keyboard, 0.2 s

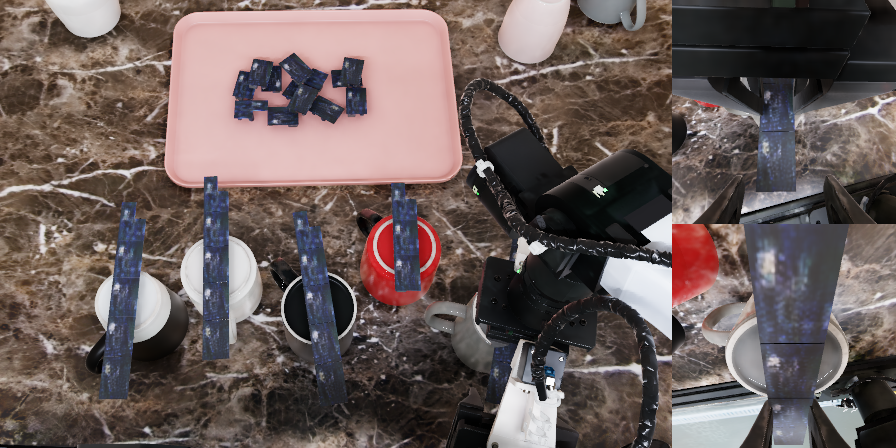R 184 653 147, -3 99 -15, 97 0 -25, 25. L 172 658 80, 19 72 67, 97 -4 -24, 56. Camera 787, 2 93 38, 100 -2 0

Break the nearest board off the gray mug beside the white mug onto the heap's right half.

R> x25
